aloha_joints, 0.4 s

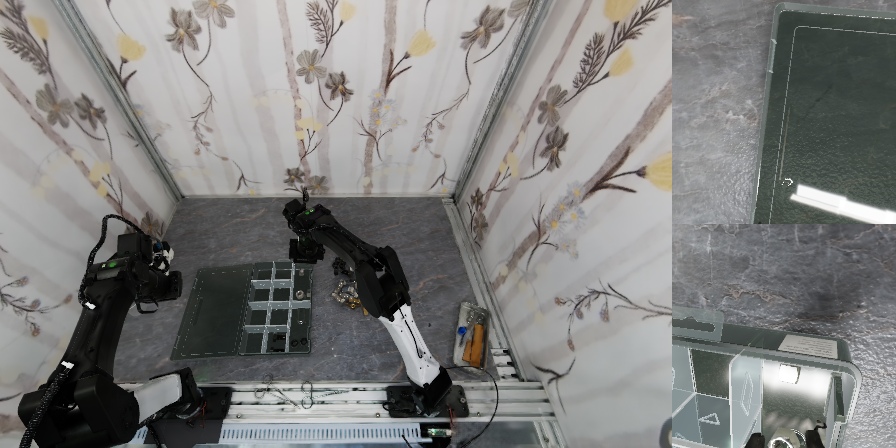R joints 39 133 123 -68 -8 36, 374 32 88, 6 22 -97, 8 -97 -22, 18. L joints 16 67 59 -64 3 5, 238 365 162, 32 5 -95, 16 -99 0, 20. Camera -130 -74 887, 64 0 -77, -1 -100 0
[0.283, 1.166, 1.034, -1.109, 0.054, 0.082, 0.22, 0.678, 2.328, 2.146, -1.184, -0.138, 0.623, 0.19]

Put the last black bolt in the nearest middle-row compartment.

[0.283, 1.166, 1.034, -1.109, 0.054, 0.082, 0.21, 0.601, 2.254, 2.143, -1.328, -0.089, 0.168, 0.18]
